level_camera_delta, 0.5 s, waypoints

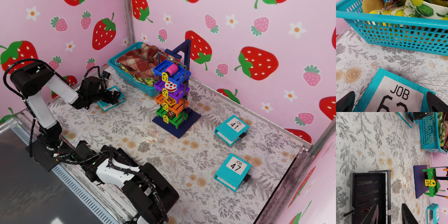R -231 899 560, 9 62 78, 52 -70 50, 33. L -300 962 976, 39 48 79, 89 4 -46, 95. Camera 1025, -1 76 65, 100 1 0

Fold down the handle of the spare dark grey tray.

R500503504500500499499
